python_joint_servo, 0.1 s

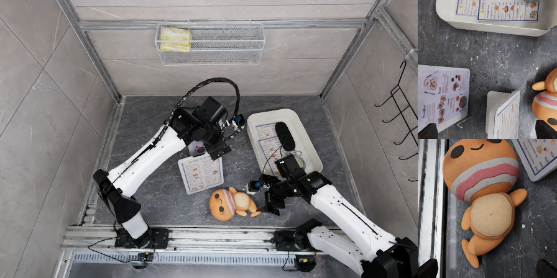R joints 27 57 36 -51 -30 -55, 136 -140 119, 1 58 -82, 100 -4 -2, 92. L joints -45 98 106 -68 3 24, 289 7 280, 32 -39 -86, -91 -39 -16, 91. Camera -104 28 932, 52 3 -85, 2 -100 -2
right.servo_j([0.475, 0.997, 0.632, -0.888, -0.530, -0.967])
right.gripper.move(0.092)
left.servo_j([-0.781, 1.714, 1.845, -1.181, 0.044, 0.413])
left.gripper.move(0.091)

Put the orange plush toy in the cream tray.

right.servo_j([0.544, 1.090, 0.618, -0.761, -0.516, -0.918])
left.gripper.move(0.092)
